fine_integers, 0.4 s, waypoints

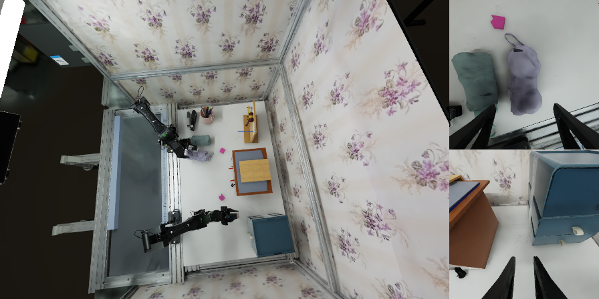R 409 -258 138, 90 -5 -43, -5 -100 0, 25. L 145 175 104, 42 -14 -90, -30 -95 1, 86. Camera 352 -168 1279, 3 27 -96, 99 -11 0
40936,-25806,13819,26334,-740,16615,2493,14461,17474,10429,29541,-4541,6886,8618

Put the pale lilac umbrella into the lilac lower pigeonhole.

41553,-34713,20047,27354,247,15606,3022,14460,17473,10429,29540,-4541,6885,8652
